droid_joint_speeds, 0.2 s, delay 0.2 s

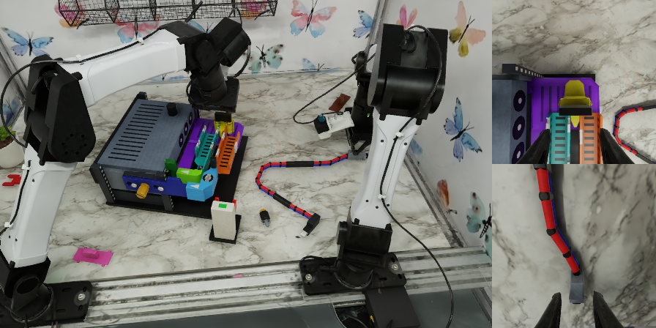R joints -18 112 77 -55 1 -103, 335 -411 46, -1 0 -100, 100 -8 -1, 34. L joints -50 127 123 -61 -17 -33, 371 -69 173, 47 -12 -87, -25 -97 -1, 51. Camera -307 -70 685, 69 -6 -72, -10 -100 -1

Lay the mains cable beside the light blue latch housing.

[0.00, 0.02, -0.07, 0.12, -0.01, -0.03, 0.71, 0.00, 0.00, 0.00, 0.00, 0.00, 0.00, 0.47]
